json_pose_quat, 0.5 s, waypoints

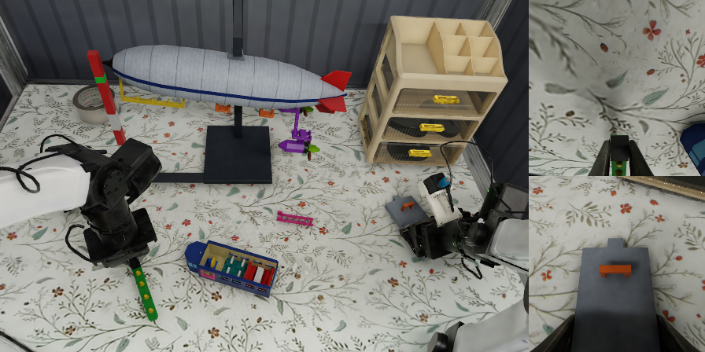R 294 -365 16, 65 23 -73, 33 -94 0, 66. L 212 189 49, 1 -2 -100, 42 -91 2, 15. Camera -122 2 696, 63 -6 -78, -4 -100 5
{"right": {"position": [0.294, -0.365, 0.016], "rotation": [0.062, -0.916, -0.155, -0.364], "gripper": 0.066}, "left": {"position": [0.212, 0.189, 0.049], "rotation": [0.013, 0.976, 0.216, 0.000], "gripper": 0.015}}

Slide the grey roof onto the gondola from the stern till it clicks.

{"right": {"position": [0.277, -0.318, 0.074], "rotation": [0.204, -0.924, -0.093, -0.310], "gripper": 0.055}, "left": {"position": [0.246, 0.129, 0.096], "rotation": [0.240, 0.939, 0.244, 0.033], "gripper": 0.000}}
